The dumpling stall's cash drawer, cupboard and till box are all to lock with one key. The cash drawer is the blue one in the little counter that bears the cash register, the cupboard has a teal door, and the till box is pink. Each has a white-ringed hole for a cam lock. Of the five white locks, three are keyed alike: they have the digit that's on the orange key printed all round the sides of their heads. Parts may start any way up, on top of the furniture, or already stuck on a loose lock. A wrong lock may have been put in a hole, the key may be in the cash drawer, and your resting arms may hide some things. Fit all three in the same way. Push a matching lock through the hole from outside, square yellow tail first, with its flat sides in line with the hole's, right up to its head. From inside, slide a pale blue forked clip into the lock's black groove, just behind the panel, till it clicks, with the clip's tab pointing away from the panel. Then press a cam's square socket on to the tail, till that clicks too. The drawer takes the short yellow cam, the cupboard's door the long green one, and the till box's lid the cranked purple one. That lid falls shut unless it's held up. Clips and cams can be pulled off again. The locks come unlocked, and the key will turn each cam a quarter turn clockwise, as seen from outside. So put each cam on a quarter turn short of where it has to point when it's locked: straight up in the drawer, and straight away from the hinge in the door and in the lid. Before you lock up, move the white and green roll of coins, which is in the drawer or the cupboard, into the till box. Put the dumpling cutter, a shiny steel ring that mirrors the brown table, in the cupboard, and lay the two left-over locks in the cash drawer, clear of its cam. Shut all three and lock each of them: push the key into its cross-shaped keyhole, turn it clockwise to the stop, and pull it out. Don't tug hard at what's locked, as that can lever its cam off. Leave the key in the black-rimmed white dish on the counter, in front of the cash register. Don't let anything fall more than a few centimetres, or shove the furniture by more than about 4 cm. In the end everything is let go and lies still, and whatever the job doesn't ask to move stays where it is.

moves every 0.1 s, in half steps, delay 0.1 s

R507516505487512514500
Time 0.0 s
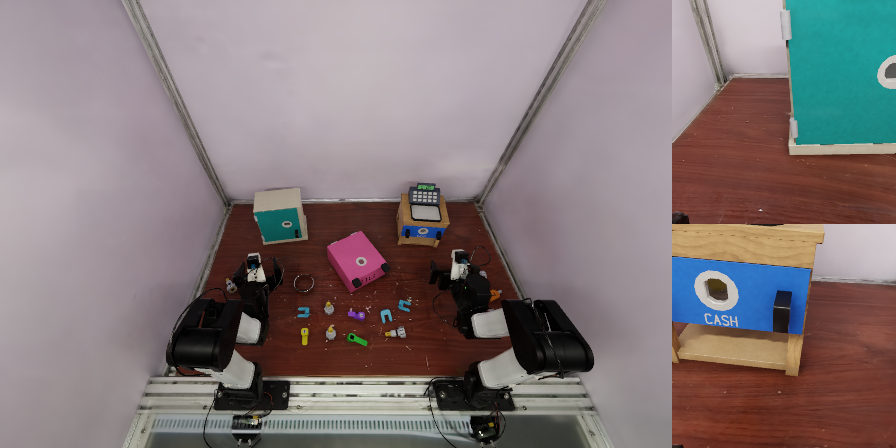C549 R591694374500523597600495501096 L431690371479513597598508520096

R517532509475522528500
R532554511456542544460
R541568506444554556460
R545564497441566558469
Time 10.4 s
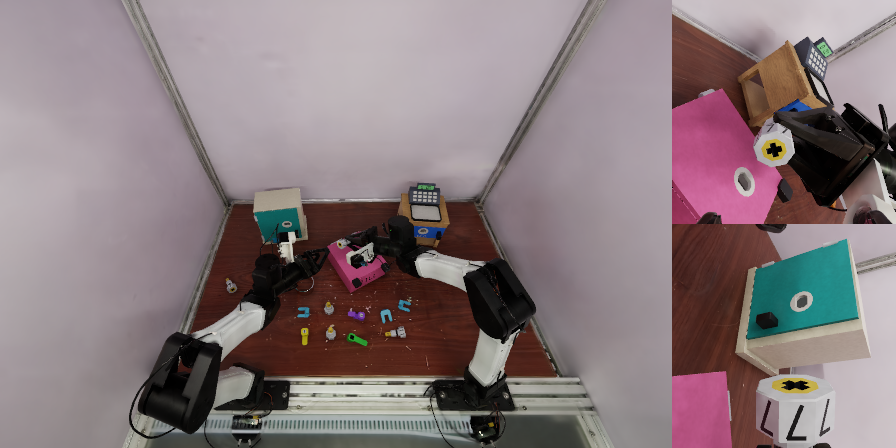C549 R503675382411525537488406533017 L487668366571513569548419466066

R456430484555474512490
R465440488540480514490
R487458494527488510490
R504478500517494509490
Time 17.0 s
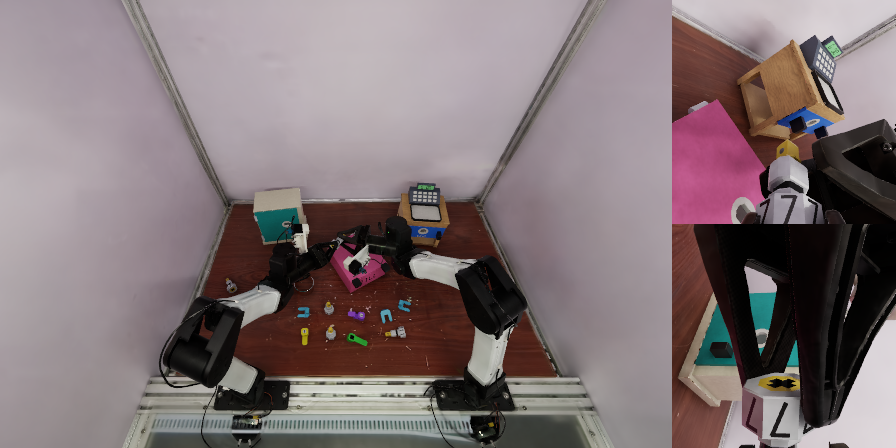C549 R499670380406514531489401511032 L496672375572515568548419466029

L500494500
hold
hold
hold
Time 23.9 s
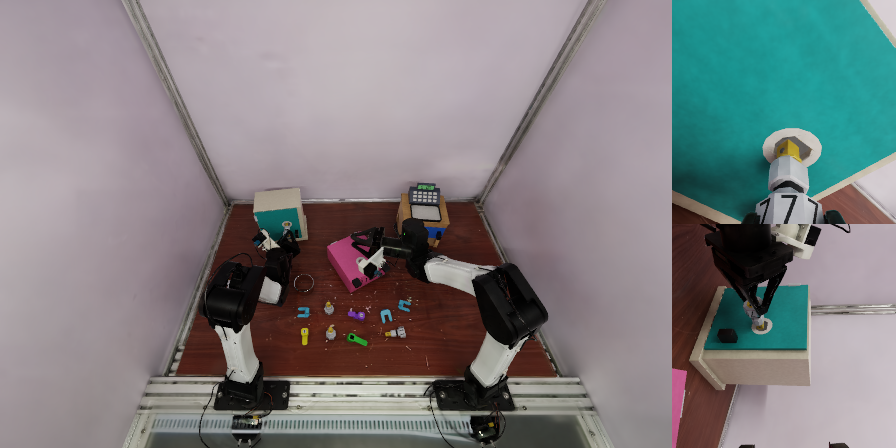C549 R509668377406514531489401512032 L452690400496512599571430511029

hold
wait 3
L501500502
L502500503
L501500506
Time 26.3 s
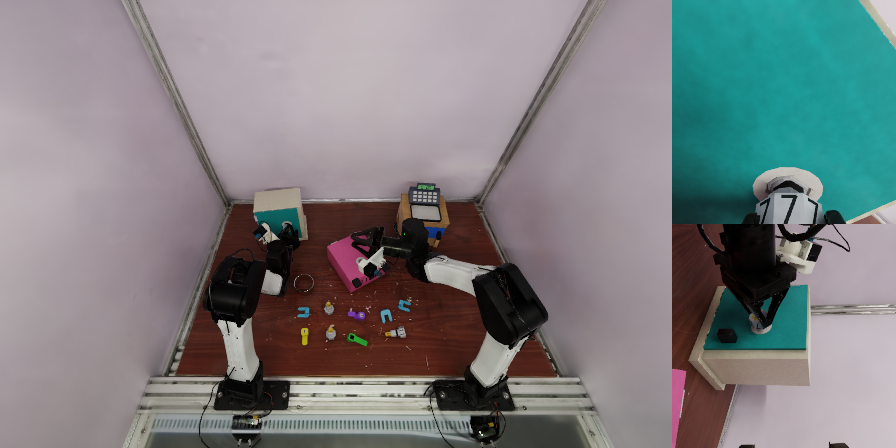C549 R509668377406514531490401512032 L451689408496512599571430511029

L500500512500504500490
L500500512
L499498510502502499490
L500496507
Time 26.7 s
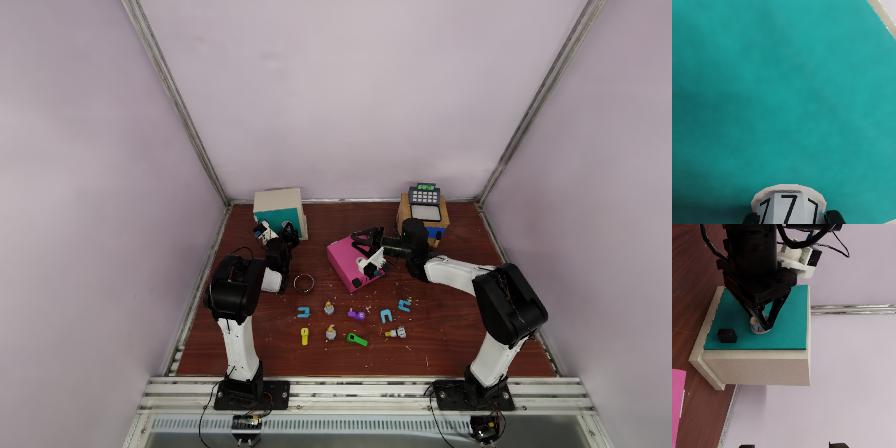C549 R509668377406514531490401512032 L451689410496512599570430511029

L502498503
L502500503
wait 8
L502500503500502500540
L502500503500502500540
L501500502500502500537
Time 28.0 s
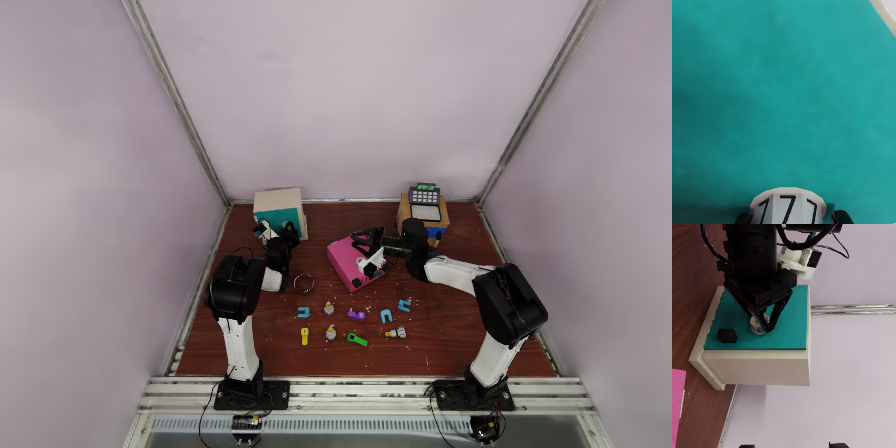C549 R509668377406514531490401512032 L451689410497511599570430510067

L502502499500502500507
L501504497
L501504497
hold
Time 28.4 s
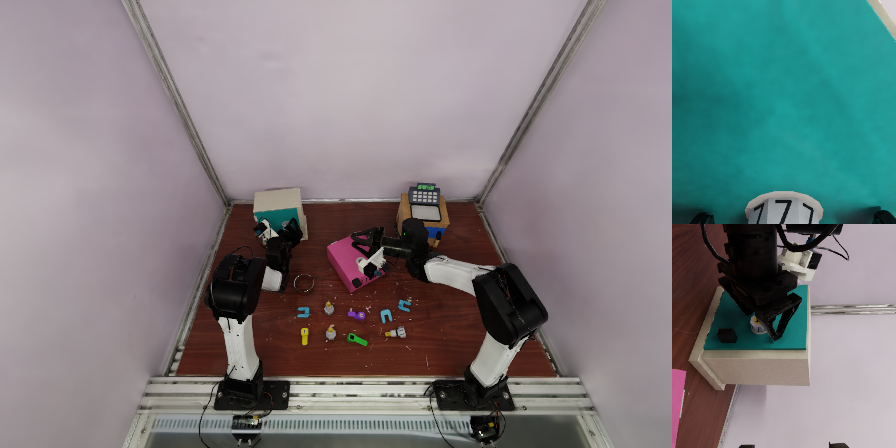C549 R509668377406514531490401512032 L451689410498511599570430510073

hold
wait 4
L504486484503498501500
L510472469505496501500
L511476459503496505500
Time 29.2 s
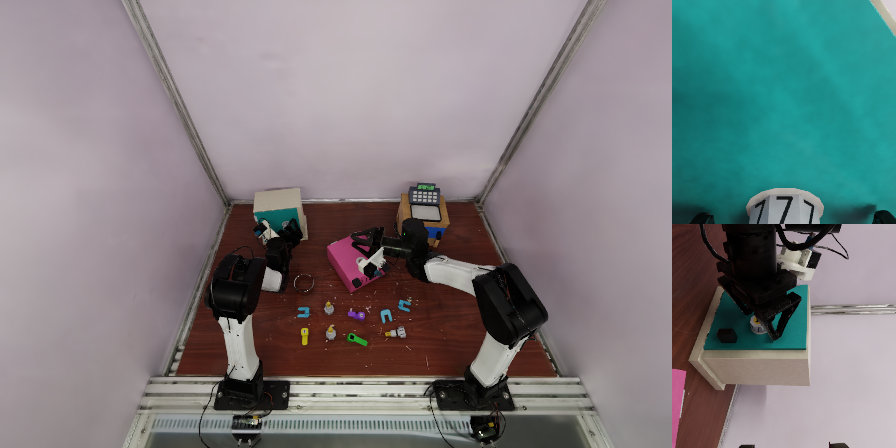C549 R509668377406514531490401512032 L451691408497513599571430511073

L508466458504494507500
L513476462496494528500
L514496464484492549500
L522516462471496570460
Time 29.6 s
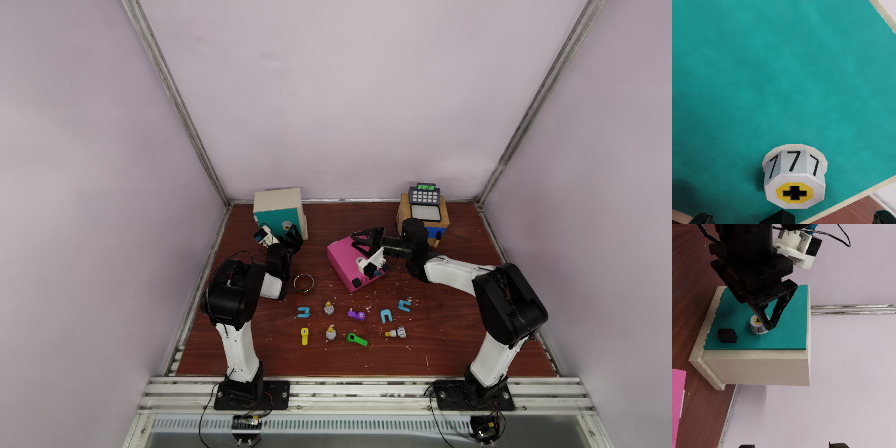C549 R509668377406514531490401512032 L452690403494515599577437514073

L528532456462498582460
L530534452459502584479
L529534451460504583500
L524522458468504572500
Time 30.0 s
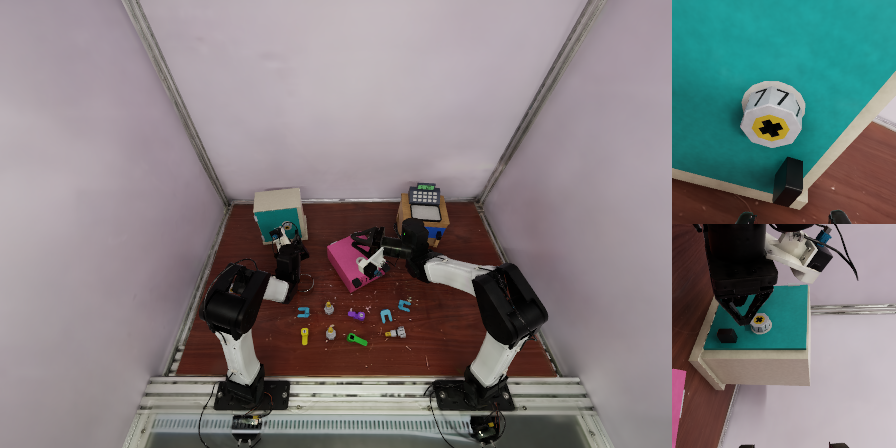C549 R509668377406514531490401512032 L459695397489528595594472518034

L519510466475504561500
L509498488486504540500
L503486510495504526500
L494486529499502514500
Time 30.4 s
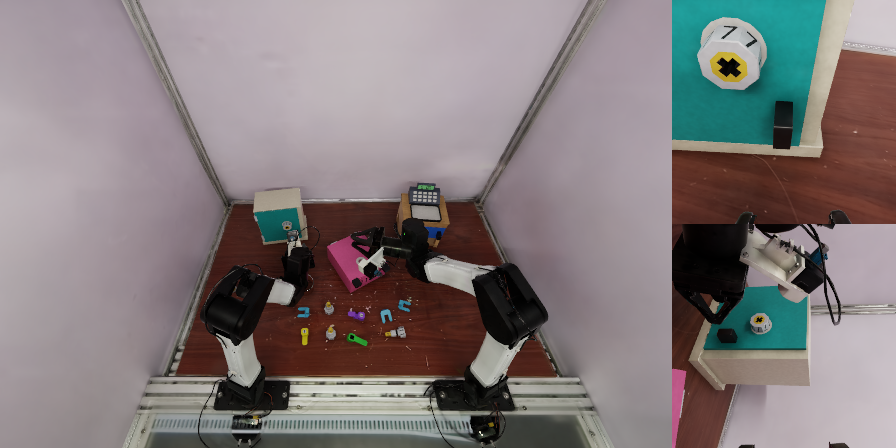C549 R509668377406514531490401512032 L461699393487535593599497515034

L491494540500502507500
L489502532
L494504517
L505494509
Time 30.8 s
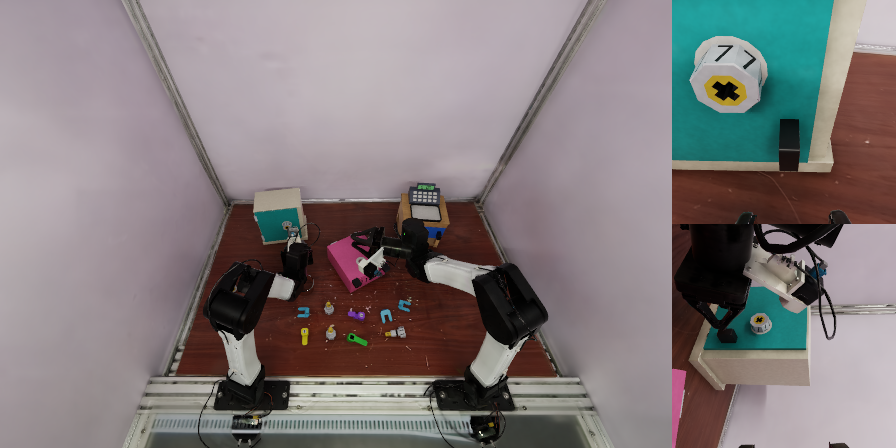C549 R509668377406514531490401512032 L459700397486535592599500515034

L508488507
L507488508
L507488508
L506490506
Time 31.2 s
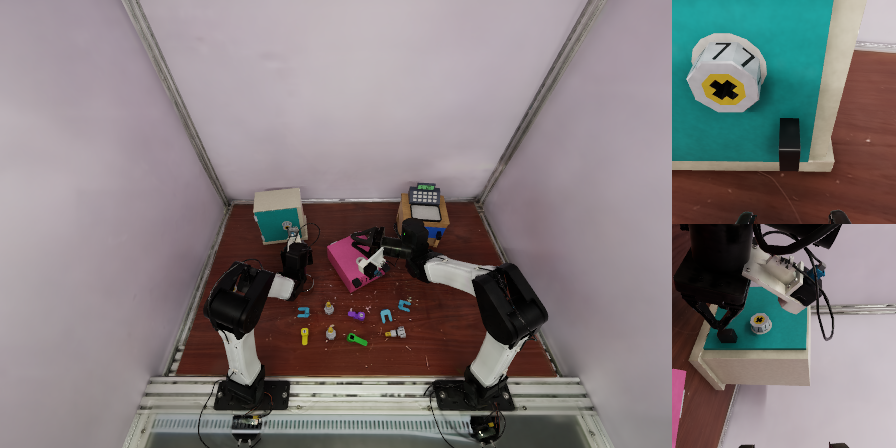C549 R509668377406514531490401512032 L460699398486535593599500515034

L504494502
hold
hold
hold
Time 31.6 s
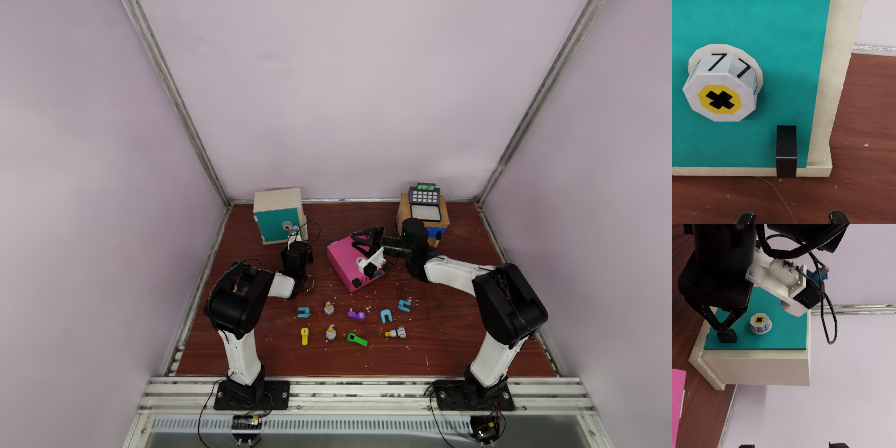C549 R509668377406514531490401512032 L460699398486536592599500515034

L500496500
L500494500
L500494500
L497498515504500500500
L497502530507500500500
L496508541507500500500
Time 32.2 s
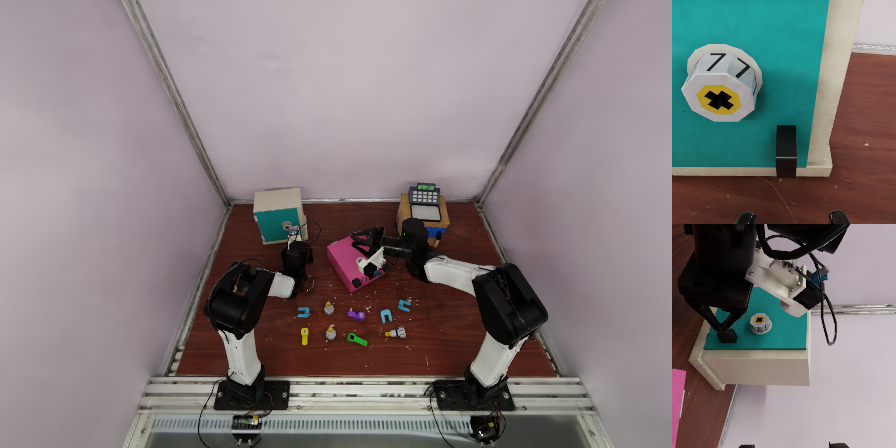C549 R509668377406514531490401512032 L460698400486534593599500514034

L494518541
L490520531
L492516526
L494514522
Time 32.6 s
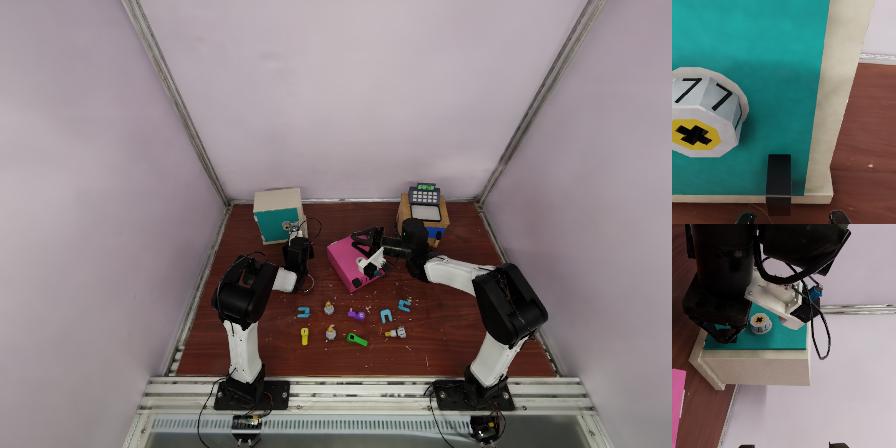C549 R509668377406514531490401512032 L460700405486533593599501515034

L493514520
L493514516500500500500
L491514517
L492514518
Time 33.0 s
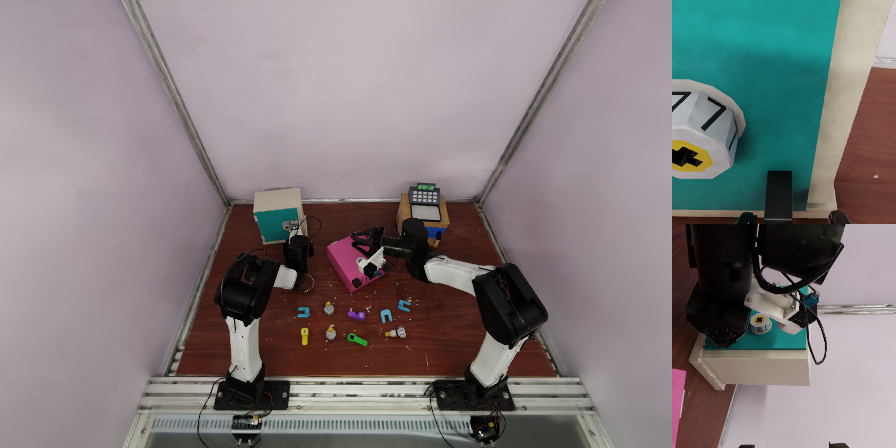C549 R509668377406514531490401512032 L459701408486533593599501515034

L490518519
L491518512
L494518506
L497516502
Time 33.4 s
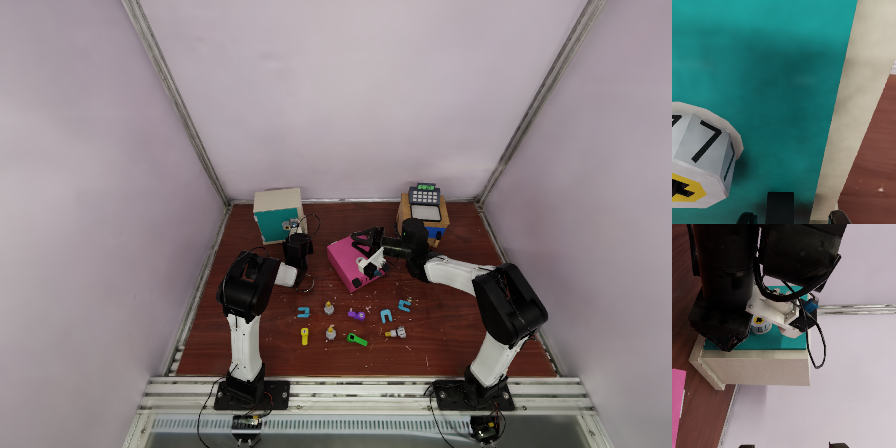C549 R509668377406514531490401512032 L459701410485532594599501515034

L496516500
L496516500
L496516500
L496514500
L496508500
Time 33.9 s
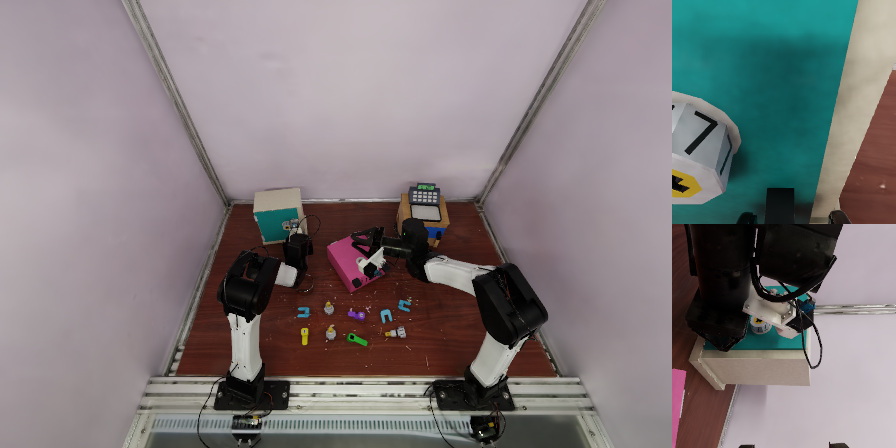C549 R509668377406514531490401512032 L459703410486533593599501515034

hold
hold
hold
hold
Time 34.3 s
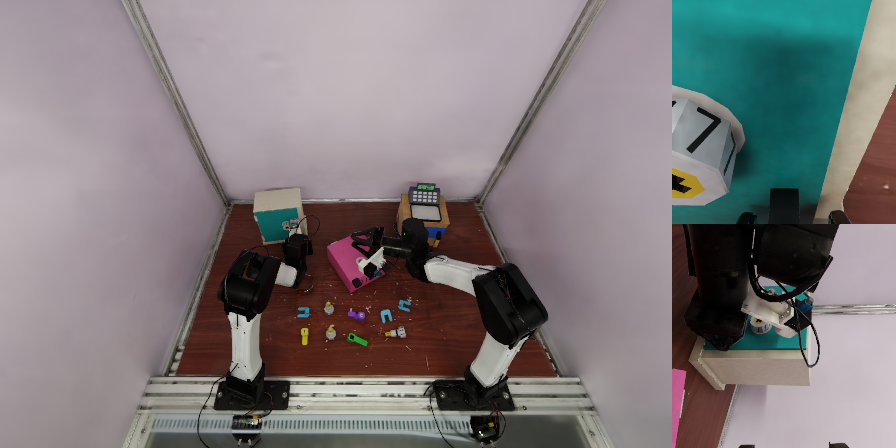C549 R509668377406514531490401512032 L458703410486533593599500515034

L499502498500498500466
L499502498498498501466
L502504499499498498486
L503504498499500498489
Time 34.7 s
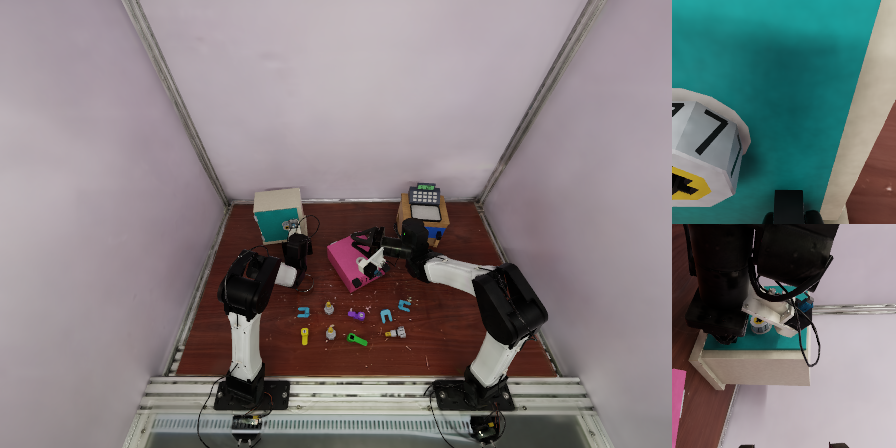C549 R509668377406514531490401512032 L458703410485532593599501516012

L503504498499500498488
L503504498499500498488
L503504498
L503504498
L503504498
L503504498
L503504498
L503504498
L503504498
L503504498
L512500481500518500490
L520496463500534500490
L524504438497554502490
L527512419492568502490
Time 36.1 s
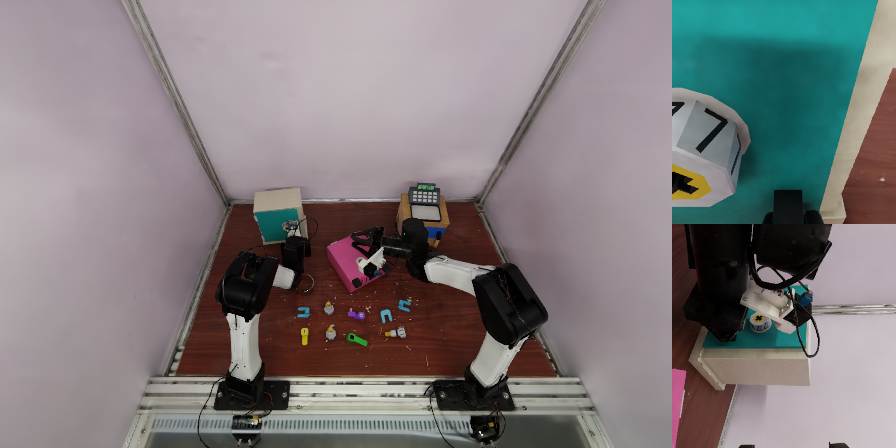C549 R509668377406514531490401512032 L458703407496531595600501504012

L527516410490574503490
L524518405489578502490
L520510412492578502490
L517502418493580504490
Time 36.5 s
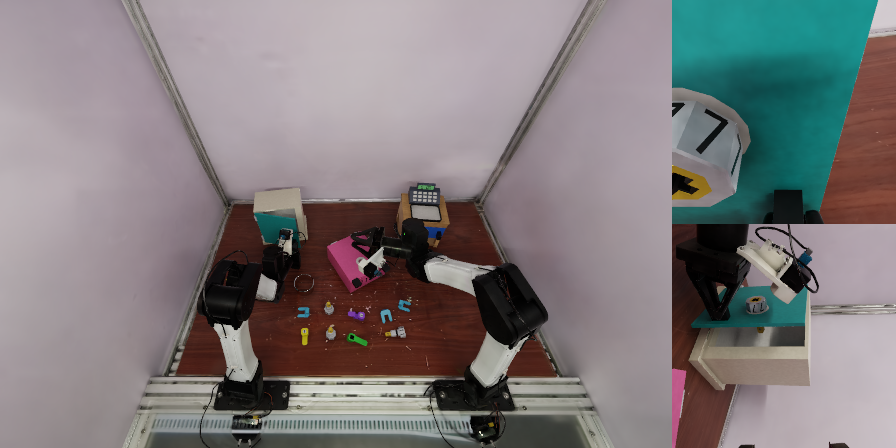C549 R509668377406514531490401512032 L456702396526532591596500472012

L511506415492578502490
L503508413492578502490
L497506419494570501490
L493506428493562500490
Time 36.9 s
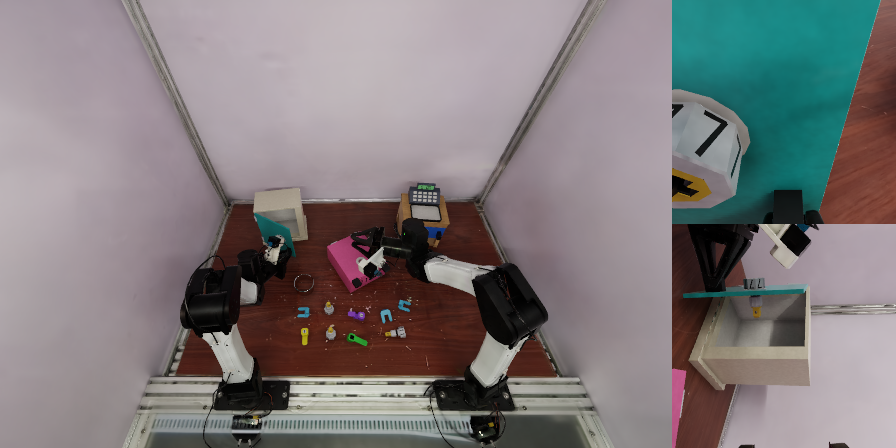C549 R509668377406514531490401512032 L452702389549533581585500448012

L489502449496544500490
L484498468497528502490
L493502481497516502490
L499506487498510501490
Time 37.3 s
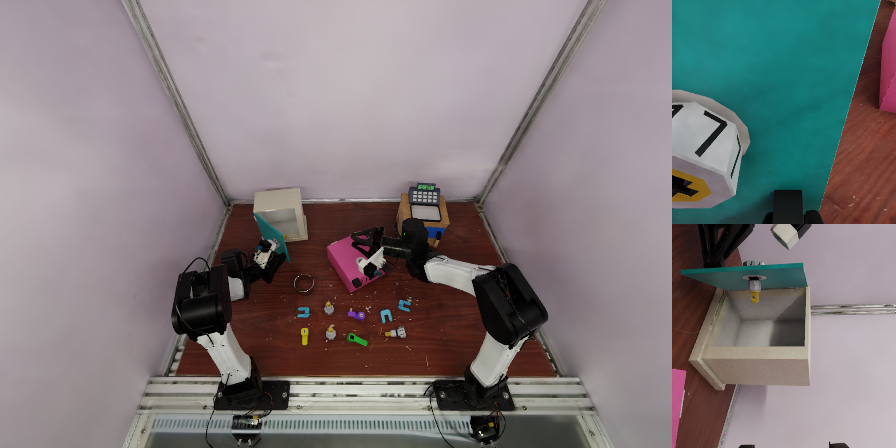C549 R509668377406514531490401512032 L447702384564533569573500432012

L501506490498506501490
L502506492
L504504491
L504506491
L502506492
L502504492
L502504492
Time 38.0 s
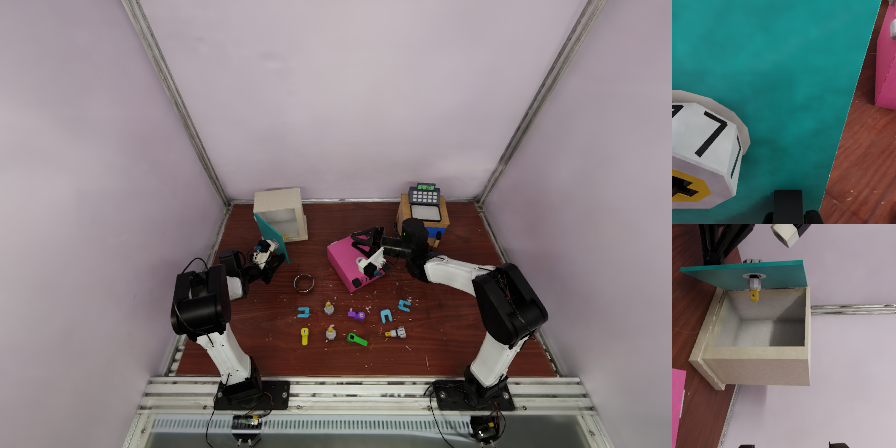C549 R509668377406514531490401512032 L447702384565533569573500431012

L505504493
L505504493
L505504493
L505504493498502501517
L505504493498502501517
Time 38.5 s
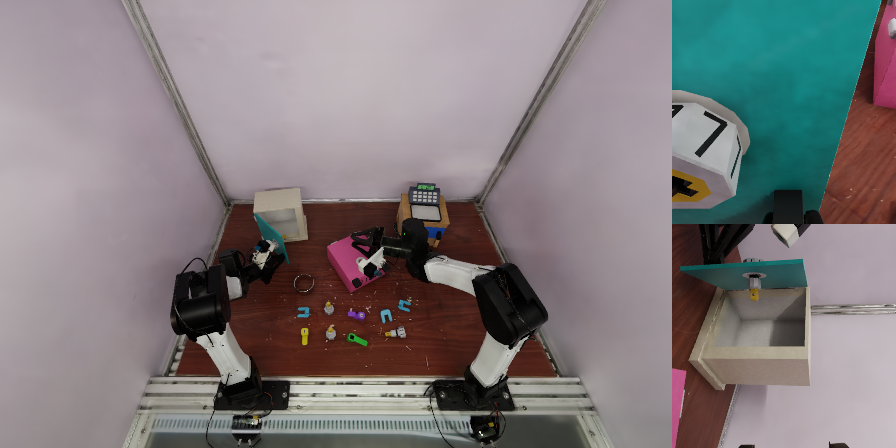C549 R509668377406514531490401512032 L447702384565533568572501431013

L505504493497502499513
L504502495
L503500498
hold
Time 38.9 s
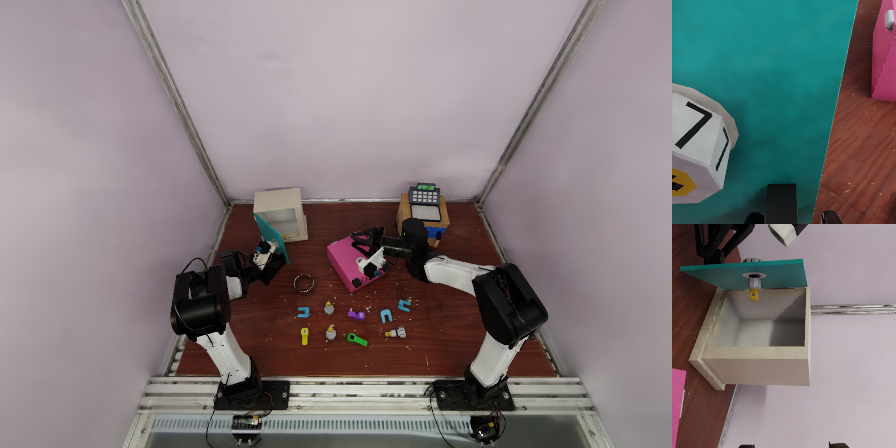C549 R509668377406514531490401512032 L447703383565534568571502430027

L491494480491496496500
L476492463484494493500
L475488452471488487500
L480482454463486484500
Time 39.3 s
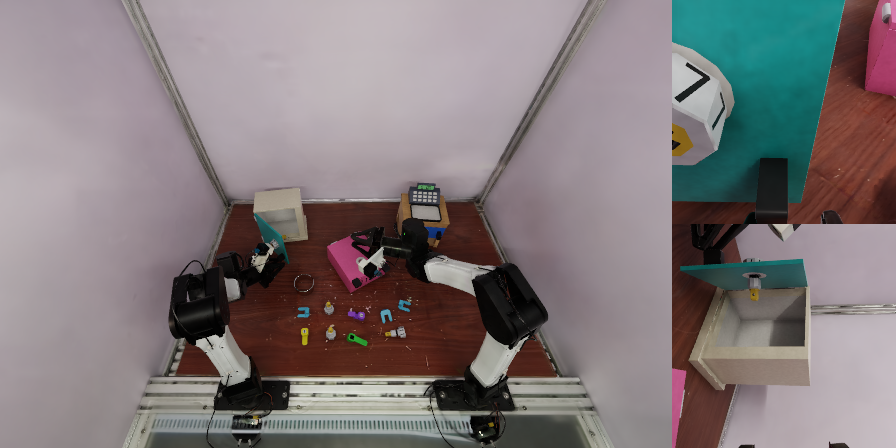C549 R509668377406514531490401512032 L444703379564537567574495433027

L495490459441474474500
L498500464423460466500
L494498474412448468500
L494490482409442472500
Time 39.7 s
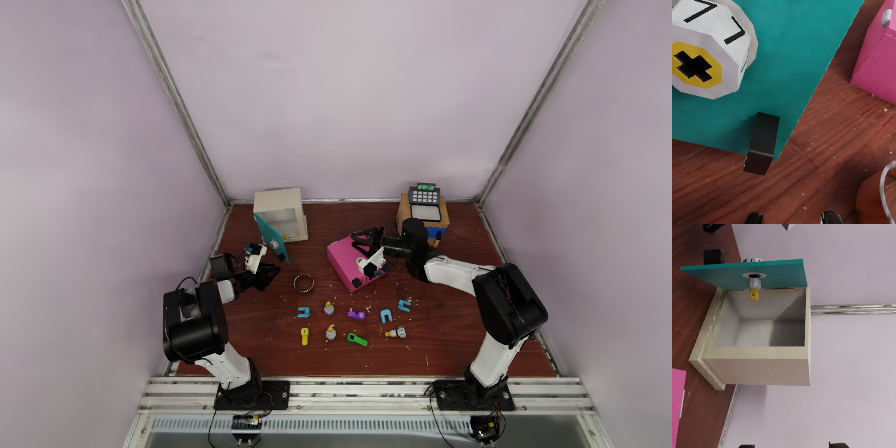C549 R509668377406514531490401512032 L443702372560549563580466450027

L500490479407438480500
L504496472403434485500
L507488464404428498500
L505476458406424509500
